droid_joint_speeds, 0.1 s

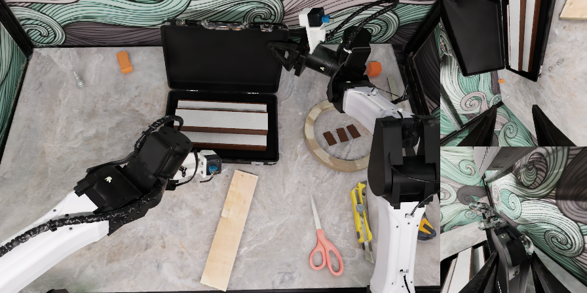R joints 3 139 100 34 -54 4, 610 -132 188, 54 84 -4, 83 -54 -12, 46. L joints -42 79 59 -30 -28 61, 321 116 191, 74 -4 -67, -67 4 -74, 53. Camera -1 7 840, 45 0 -89, 0 -100 0

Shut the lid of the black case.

[0.01, -0.38, -0.51, 0.01, 0.06, -0.80, 0.51, 0.00, 0.00, 0.00, 0.00, 0.00, 0.00, 0.42]
